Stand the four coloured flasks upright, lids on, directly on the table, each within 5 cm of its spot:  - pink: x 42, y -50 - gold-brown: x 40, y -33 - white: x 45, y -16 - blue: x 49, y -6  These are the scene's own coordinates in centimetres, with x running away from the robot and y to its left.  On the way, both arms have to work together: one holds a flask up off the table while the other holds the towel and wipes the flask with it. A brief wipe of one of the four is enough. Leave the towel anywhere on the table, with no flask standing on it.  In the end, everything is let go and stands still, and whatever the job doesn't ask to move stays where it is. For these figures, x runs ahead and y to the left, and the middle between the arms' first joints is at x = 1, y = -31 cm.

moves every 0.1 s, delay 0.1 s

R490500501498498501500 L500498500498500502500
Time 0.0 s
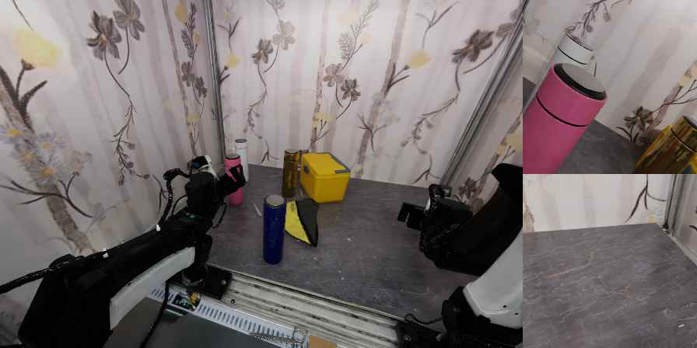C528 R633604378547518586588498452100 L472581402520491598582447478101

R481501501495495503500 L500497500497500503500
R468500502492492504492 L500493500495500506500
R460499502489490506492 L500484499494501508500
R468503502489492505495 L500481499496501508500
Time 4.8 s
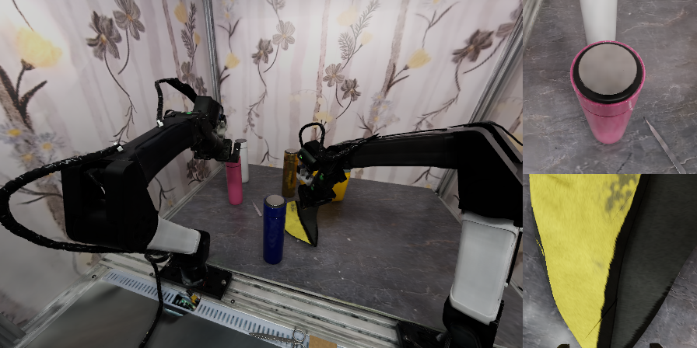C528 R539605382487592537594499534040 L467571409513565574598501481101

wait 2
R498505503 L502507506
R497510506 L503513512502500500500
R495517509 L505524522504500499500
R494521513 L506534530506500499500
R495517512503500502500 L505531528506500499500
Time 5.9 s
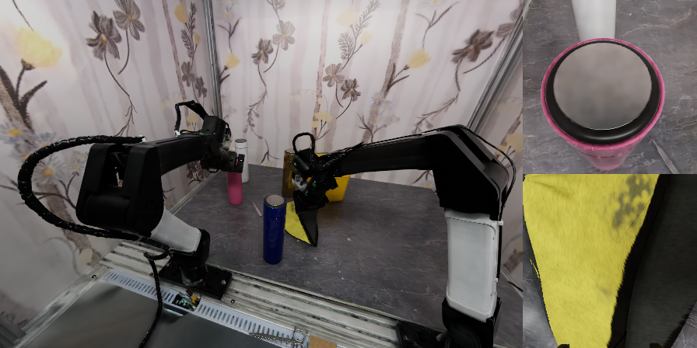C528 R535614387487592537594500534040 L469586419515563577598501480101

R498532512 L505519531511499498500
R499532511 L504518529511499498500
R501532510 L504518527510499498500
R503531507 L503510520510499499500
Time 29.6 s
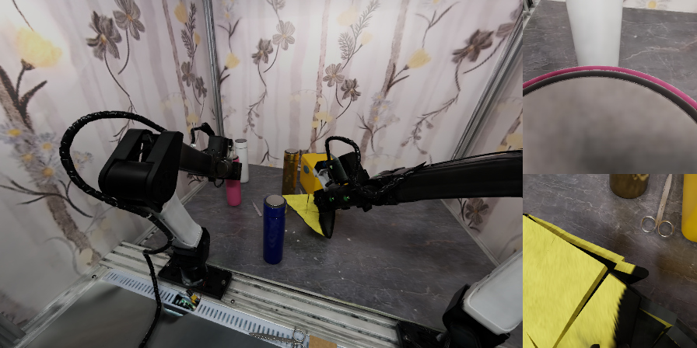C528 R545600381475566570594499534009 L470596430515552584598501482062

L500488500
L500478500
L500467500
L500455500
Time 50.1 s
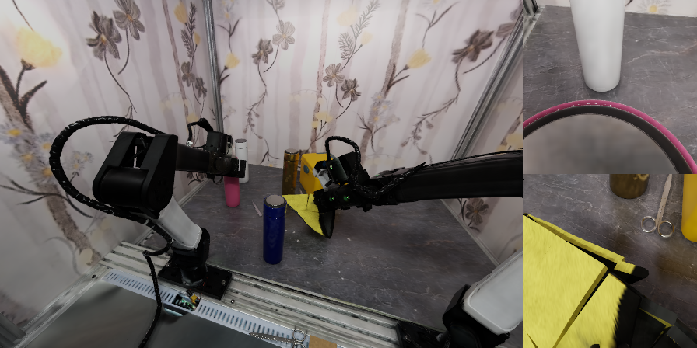C528 R545600381475566571594499534009 L470592429514552584598502482100

L497515500
L497515499
L497514498
L497513497
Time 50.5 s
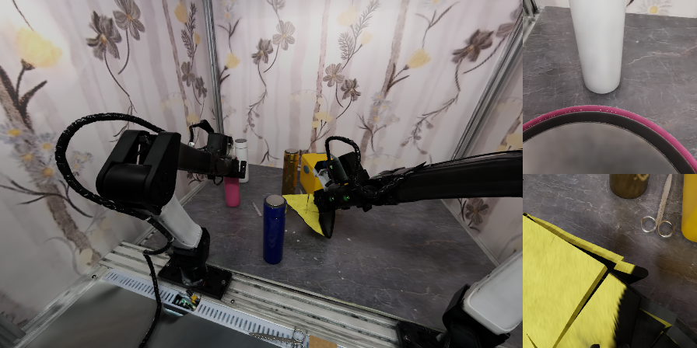C528 R545600381475566571594499534009 L470593430514551585598502482100

L497512496
L497512496
L497513496497499500500
L497511496497499500460
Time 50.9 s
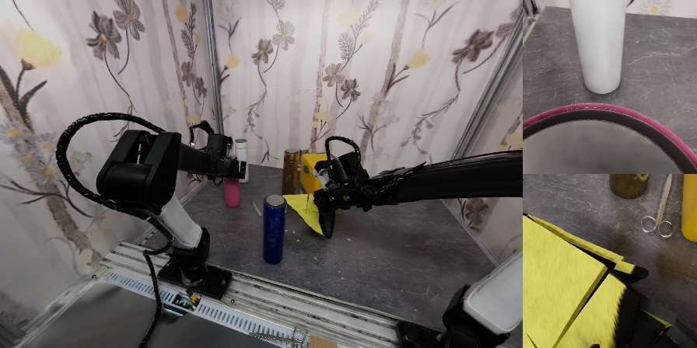C528 R545600381475566571594499534009 L470594430514551585598502482101

L498506498498499500460
L499502499499500499460
L500501499500500499460
L500501499500500499460
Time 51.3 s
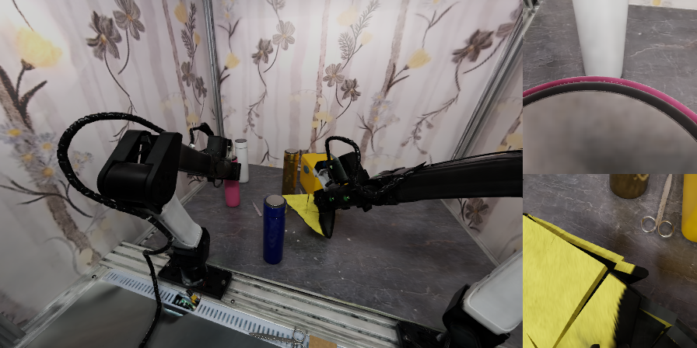C528 R545600381475566571594499534009 L469596429514552584598502483063

L500501499500500500460
hold
hold
hold
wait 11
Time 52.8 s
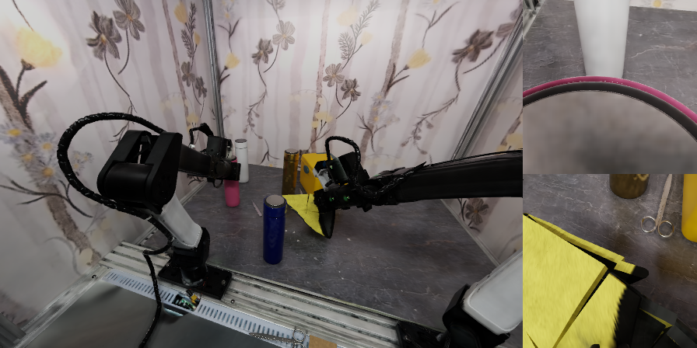C528 R545600381475566571594499534009 L469596429514552584599502483063

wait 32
L500497500
L500493500
L500486500
L500479502
L500473503
L501467505503500499490
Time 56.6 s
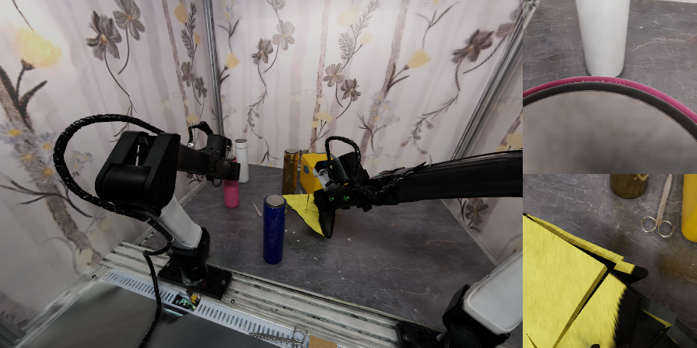C528 R545600381475566571594499534009 L469596428513556582599502483063

L501464507505500499490
L502461509508500498490
L503461512510500498490
L503461514512500497490
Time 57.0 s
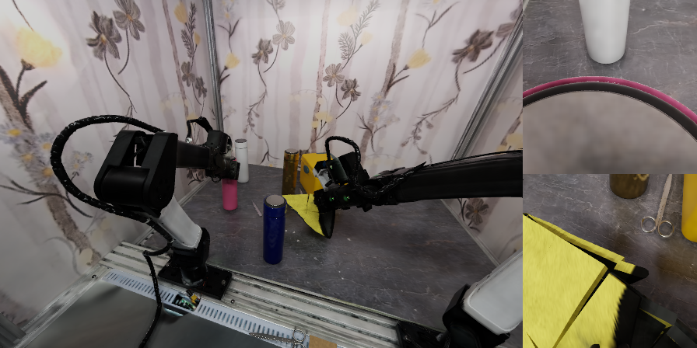C528 R545600381475566571594499534009 L468596425512562578599502483063

L504461515513500497490
L503461516514500497490
L504461516514500497490
L503461516514500497490
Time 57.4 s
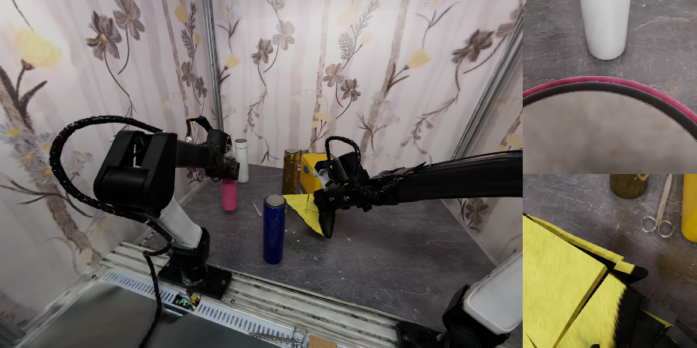C528 R545600381475566571594499534009 L468596425512563577599502483063

L504463516514500497490
L503468514513500498490
L503478511510500498490
L502487508507500499490
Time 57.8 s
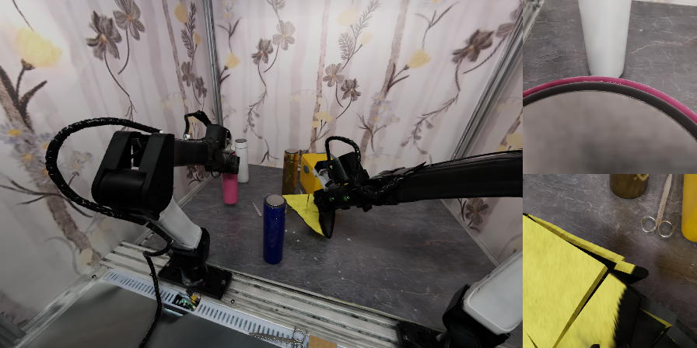C528 R545600381475566571594499534009 L468589427513557581599501484063

L501492506504500499490
L500495504
L500498502
hold
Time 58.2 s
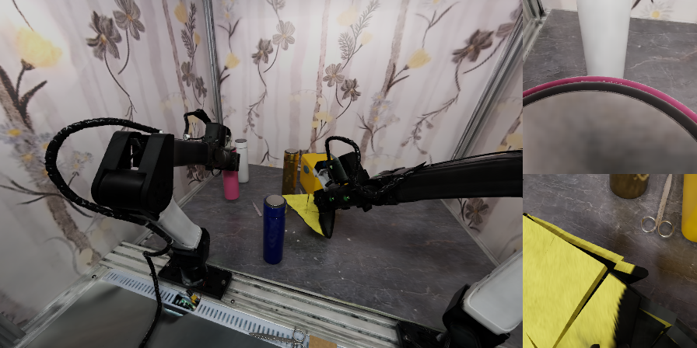C528 R545600381475566571594499534009 L469586429513553584599501484063

hold
hold
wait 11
R501499500502498501492 L510498496500503500490
R503497500504496502492 L519493493500507500490
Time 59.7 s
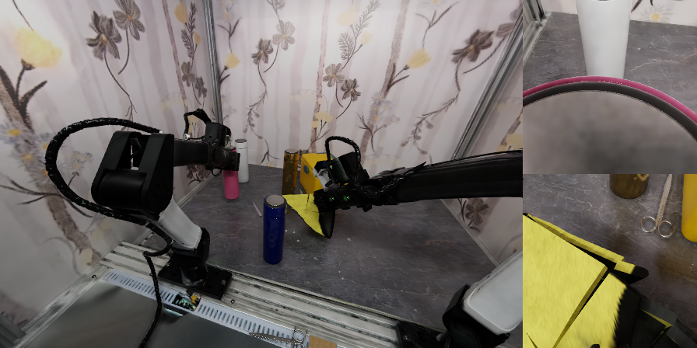C528 R545600381475566571594499534009 L469586429513552584599501484063

R504495499507493503492 L530488489500510500490
R505492499510491504492 L538484485500513500490
R504489501511492505492 L535485484500512501490
R502486502512491506492 L534484482499512501490
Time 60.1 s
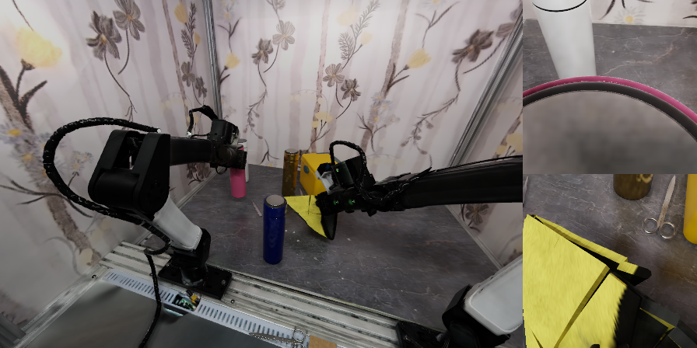C528 R547601381471563572592499539009 L478583428522552583596501474063

R500485503513489507492 L534485481499512501490
R501485502512489507492 L533486481499512501490
R500484502513488507492 L534486480499512501490
R499483502514488507492 L534486480499512501490
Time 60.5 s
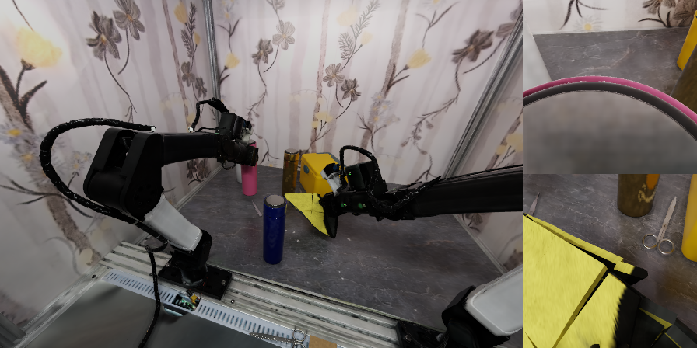C528 R550599381463555575589500545009 L490577424533552579592501461063

R498484501513488507492 L533486481499512501490
R498484501513488508492 L534487482499512501490
R497483501514487509492 L535489483498512502490
R497482501514487509492 L534493483497511502490
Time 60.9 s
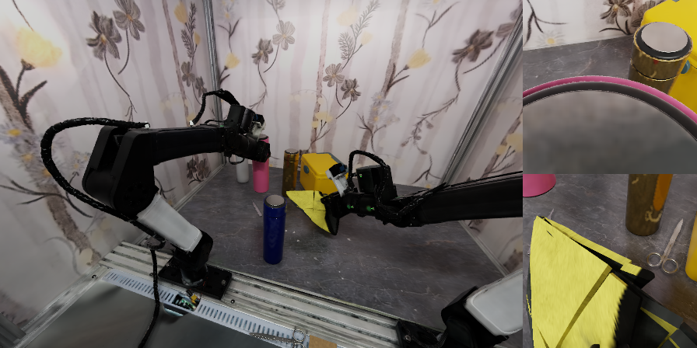C528 R551598382453546576585501552009 L502571419544550575586501449063

R496483502514487509492 L534494483497511502490
R494484502514487509492 L534494483497511502490
R494488502512487508492 L533494484498511502490
R492492504511487508492 L534492483498511502490
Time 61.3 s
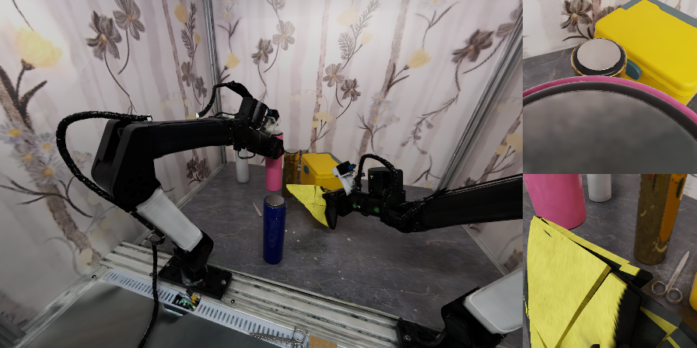C528 R552594383443533575580501560009 L514566414553550568578501438063

R490493507512486509492 L535491483498511502490
R489493506511488508492 L530493485498509503490
R482497511510490507492 L530494485498509503490
R475497517509492506492 L528495485498508503490
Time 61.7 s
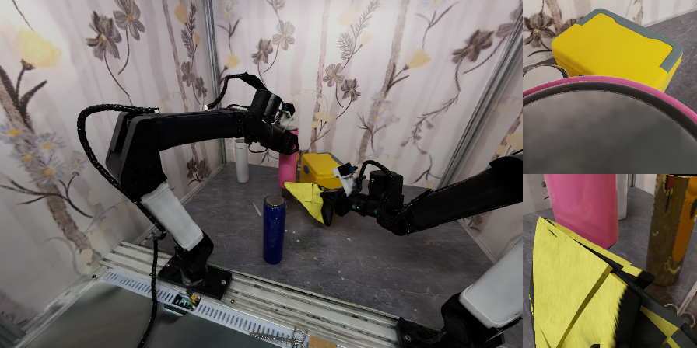C528 R550595386435524572574502567009 L526561410561550561571501429063

R474491521507494505492 L519500489498506503490
R474482521506496504492 L509503493498503503490
R480463514506497504492 L500507496498501503490
R486456511504498503492 L499508496498501503490
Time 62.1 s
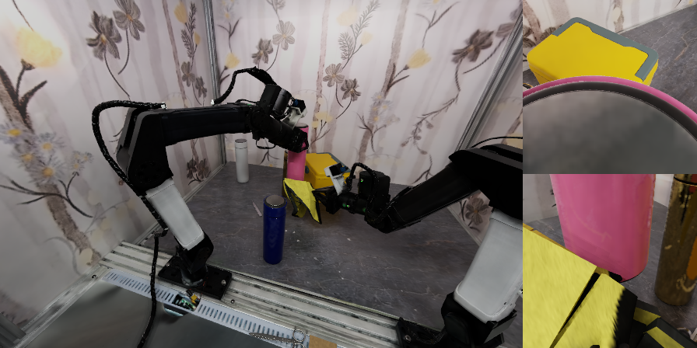C528 R544596392431519569571501571009 L532558408564550558567501426063

R492454506 L500508494497502502490
R495446503 L502509493497503502490
R496449500502499502492 L503509492496503501490
R497458499502499502492 L503508492496503501490
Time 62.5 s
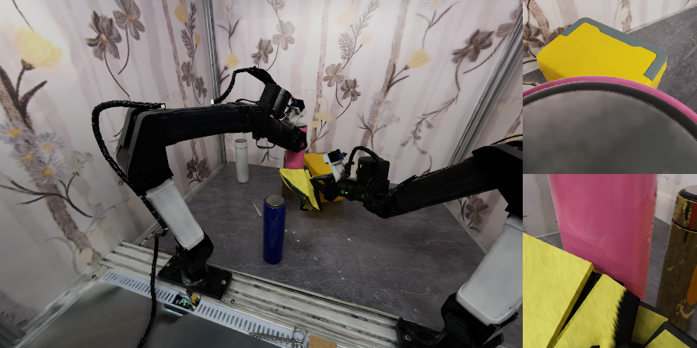C528 R543585394430518569570501571009 L531558409562550560568503427063

R498486498 L503507492496503500490
R500506497 L504506493497503500490
R500523498 L504504494498503499490
R500536498 L504503495
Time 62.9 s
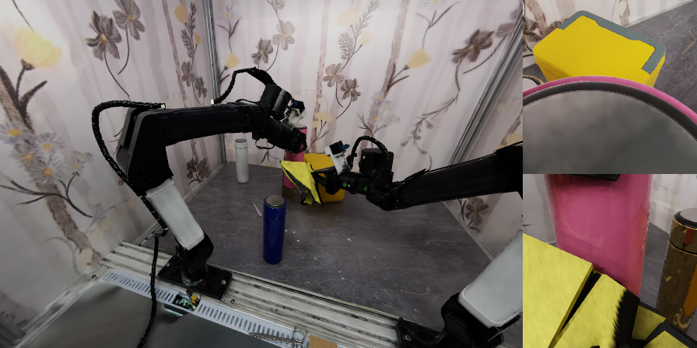C528 R543580394430518569570500571009 L531560408562552558567502426063

R500533500 L503501498
R499533499 L503499499
R499527499 L503495501
R498522500502499502492 L503494502502500498490
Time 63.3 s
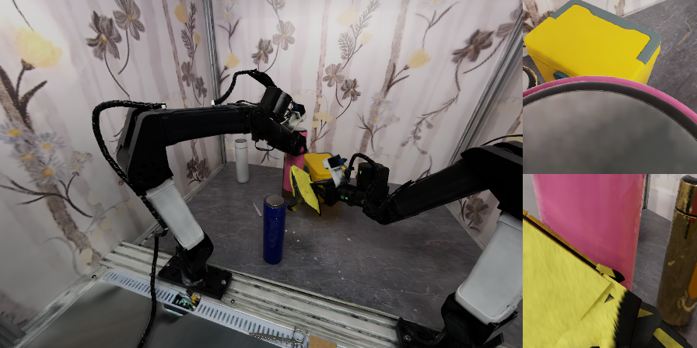C528 R543591393430518569570500571009 L531562407562555556567501425063

R498520501 L503492502502500497490
R496499502 L503492502502500497490
R494483502 L503492502502500497490
R495468501 L503493502502500498490
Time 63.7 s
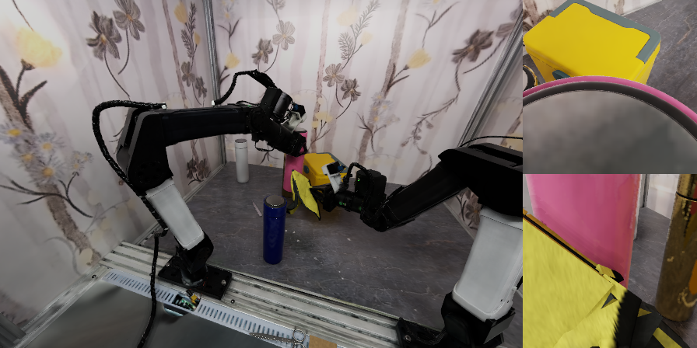C528 R543596394430517570570500571009 L531562407562555556566501425063

R495454501 L503493502
R494457500 L502495501
R493455500502498502492
R493455501502498503492 L499502498
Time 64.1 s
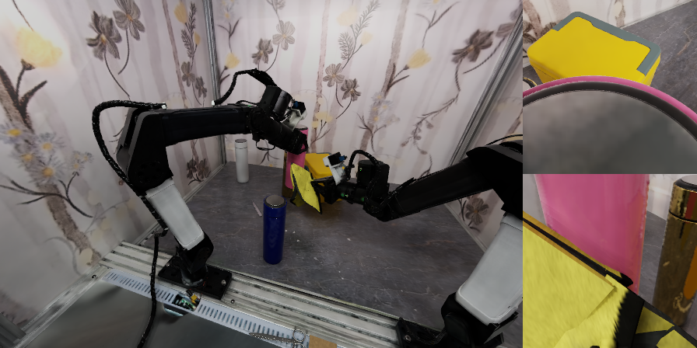C528 R543588394431520570571501570009 L532560408563551558567502426063

R494458500503498503492 L499504497
R494459500505498503492 L499504497
R495477499506498503492 L498505497
R497494498505498503492 L498506497498500502490
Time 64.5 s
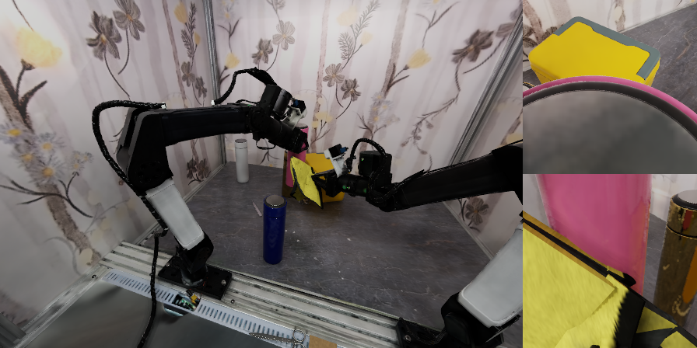C528 R543583394431521569571502570009 L532559408564550558567502426063

R497507498505498503492 L498507497498500502490
R497515498505498503492 L498506497
R496519499504498503492 L498505499
R497518500502498502492 L499502501
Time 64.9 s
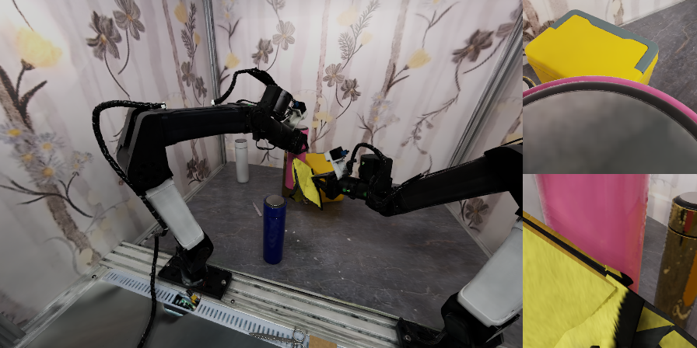C528 R543585394431518570571501570009 L532560407563553557566501425063

R497516499 L500499502
R497513499 L501497503
R497515498 L501497503
R497517497 L501497503
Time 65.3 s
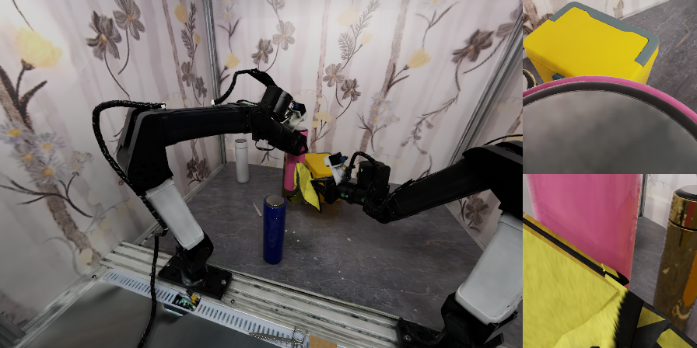C528 R543588394431516570571499570009 L532561407562554556566501425063

R497518496 L501497503
R497519496 L501495503
R497518496 L501494503
R497515496497498501492 L501494503
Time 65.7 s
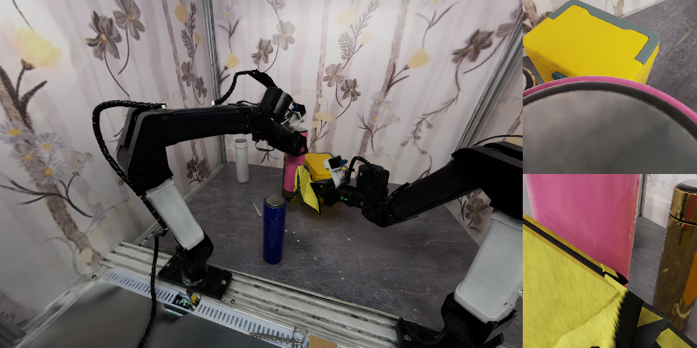C528 R543591394431515570571499570009 L532562407562555556566501425063

R497513496497498500492 L501494502
R497512496497498500492 L501495502
R497512496497498500492 L500496502
R496513495496498500492 L500497501
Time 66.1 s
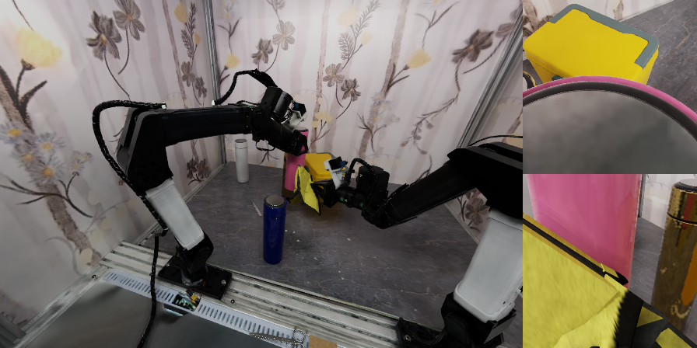C528 R544591395431514571571498570009 L532561407563553557566501425063

R496513495496498500492 L500498501
R495512495496498500492
R495508496497498500492
R495504496
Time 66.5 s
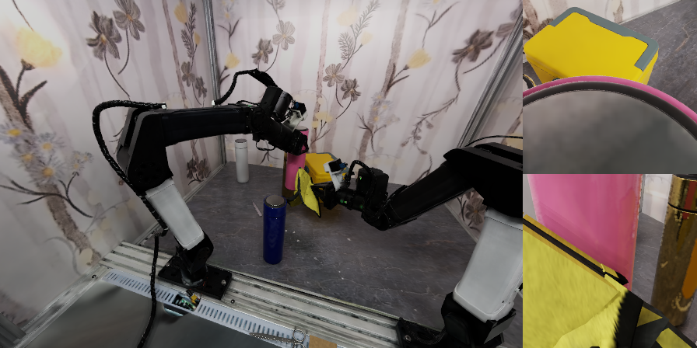C528 R544594394431515571572500570009 L532561407563553557566501425063

R496501497
R497500497
R497500498
R498500498
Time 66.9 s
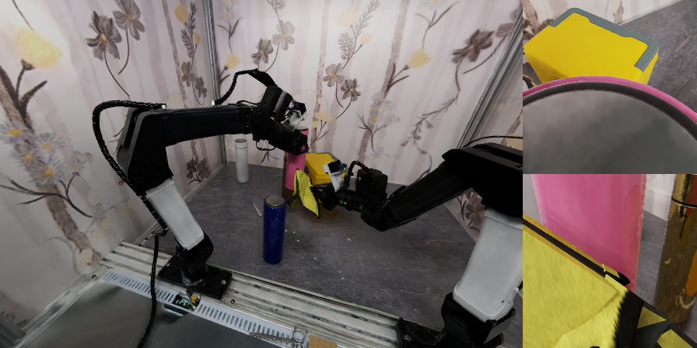C528 R543594394431516570571500570009 L532560407563553557566501425063

R498500498
R498500499
hold
hold
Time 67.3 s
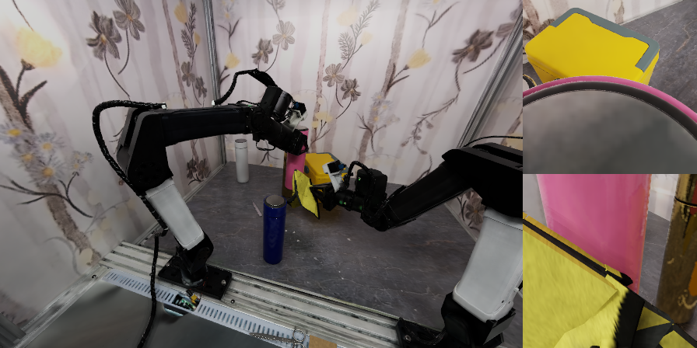C528 R543594394430516570571501571009 L532560407563553557567502425063

hold
hold
R501499501
R501499501
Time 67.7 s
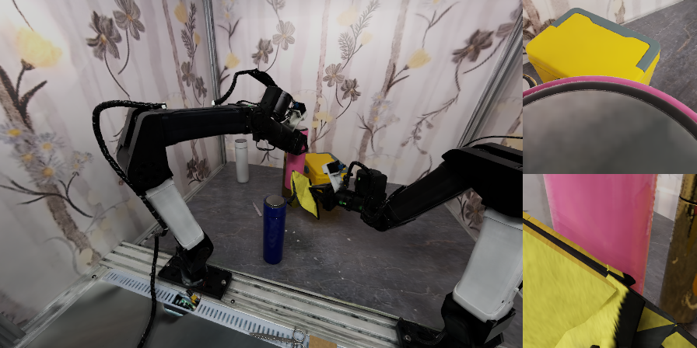C528 R542595393429516569570501571009 L532560407563553557567502426063

R501499501
R509498494500503499492 L507502499499502500490
R517497486499505499492 L514504498499503500490
R528495477498508498492 L522507497499505500490
R536488474500511498492 L528512497500506502490
R539485479501513498492 L525513499500505503490
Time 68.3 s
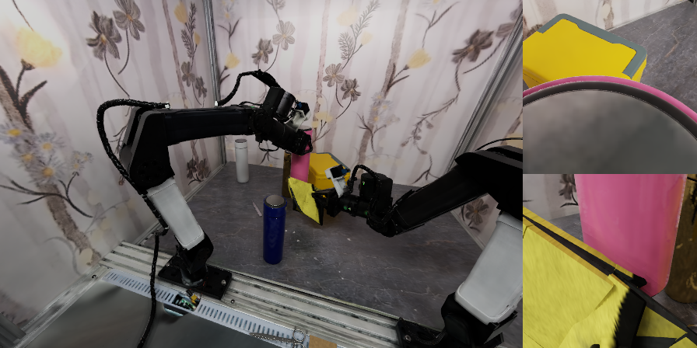C528 R545596386430520568570503571009 L537560406567551554563498423063

R544487482501516497492 L523514502501503505490
R549493484500518497492 L522514506503501506490
R549498485498519496492 L520513508504500507490
R550501485497520496492 L522515509504500507490
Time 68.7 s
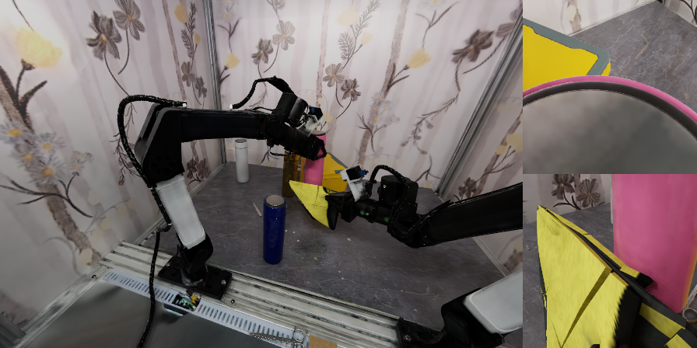C528 R554592377436521574576502565009 L548564402573550546556494417063

R551503485497521496492 L522515511505500507490
R549505486497520496492 L519514512505499507490
R550508485496521496492 L521515511505499507490
R551510485495522496492 L522516511505499507490
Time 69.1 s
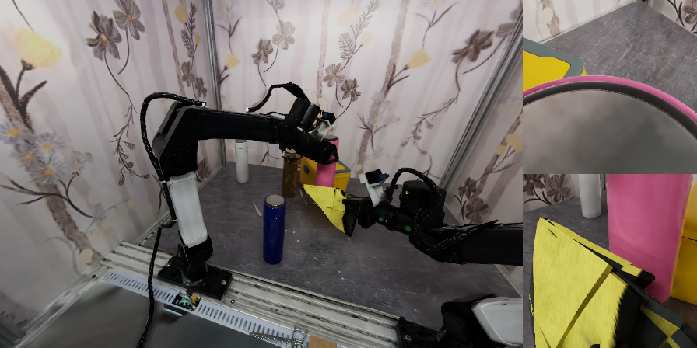C528 R565591371447523582584501554009 L558567401576550541551494414063

R549510486495521496492 L520515511506499507490
R551511485495523497492 L522517511506499507490
R552513483494524497492 L524518511506499508490
R546514485494522497492 L520515513506498508490
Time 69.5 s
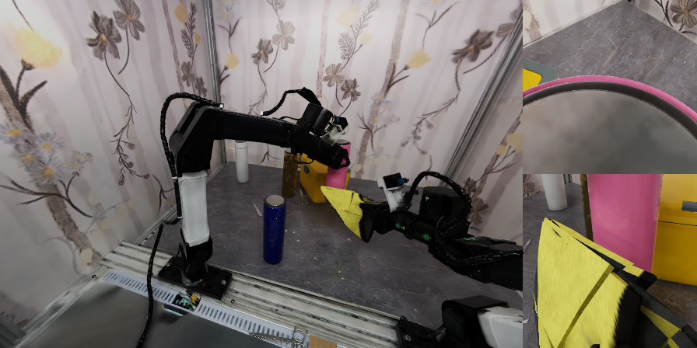C528 R576591366461526589592500540009 L568570399578550537546493412063

R547514484493524498492 L524517512506498507490
R549514483493526498492 L525519512506498508490
R543515486493523499492 L519518514506497508490
R545515485493524499492 L522521513506497508490
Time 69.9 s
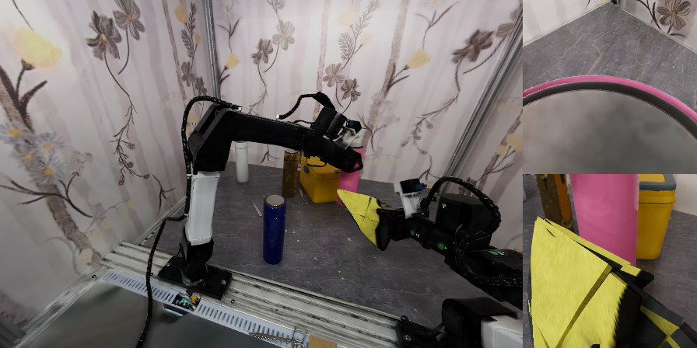C528 R587592360477529593597500524009 L579573398581549533542493409063

R547517485492525499492 L523522513506497508490
R541515488494522499492 L518519515506497508490
R543516489494523499492 L521521514506497508490
R545519489493524500492 L523523514506497508490
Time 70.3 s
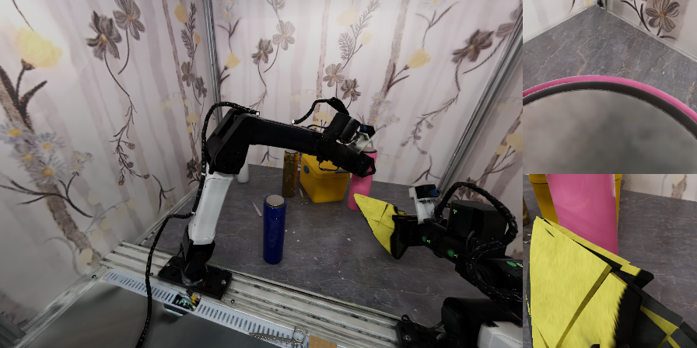C528 R596596357494534594600500507009 L589576397582549530538493408063

R540516491495521500492 L517521515506496508490
R540518492495521500492 L515528513505496509490
R541522494494521500492 L513534513505496510490
R540520496495520499492 L511531516506496509490
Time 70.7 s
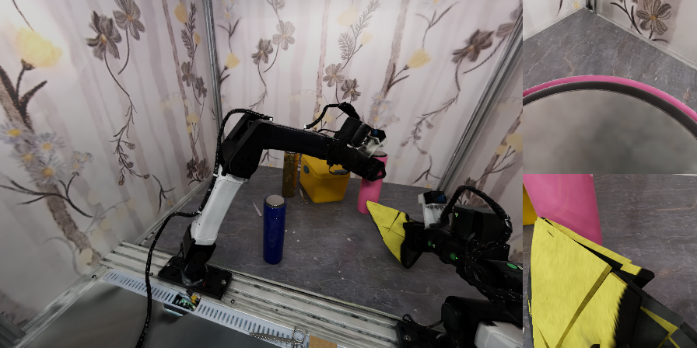C528 R605601355508542591600501491009 L597579396583548528535493407063

R541522497494520500492 L506534516506495509490
R540520499496519499492 L501534516506495509490
R540517500497518499492 L499532516506495508490
R531506502501514498492 L498527516506495508490
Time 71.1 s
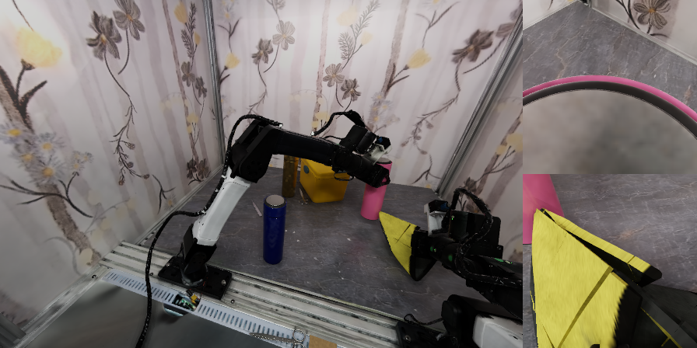C528 R613611354518552583598501478009 L602584396583549527534493406063

R528499503503512497492 L495529516506494508490
R526497503504511497492 L493531517506494509490
R527500502503512497492 L492532516506494509490
R525503500502511497492 L490536516505494510490
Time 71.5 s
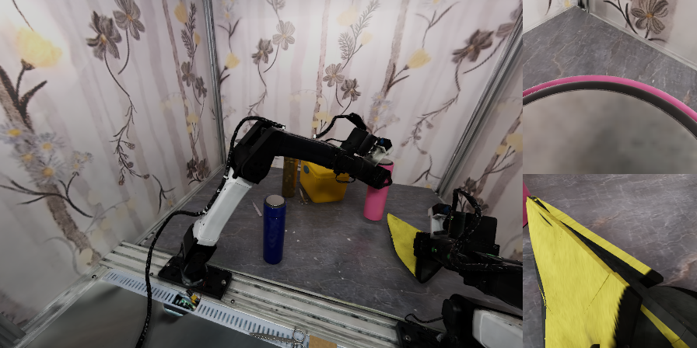C528 R619616354525557579595501469009 L604585396584546527534493406063

R522501499502510497492 L489539516505494511490
R521498499503510497492 L489539516505494512490
R520498498502509497492 L489538516505494512490
R520499498502509497492 L489536516505494512490
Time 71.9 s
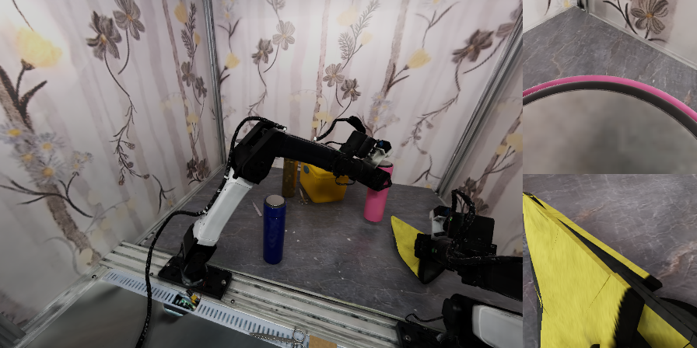C528 R622618355527559576594501465009 L604587396585546527533493406063

R521500498502509497492 L489536516505494511490
R519500498502508497492 L489536516505494511490
R516498497502508497492 L488535516505494512490
R513498496502507497492 L488534516505494512490
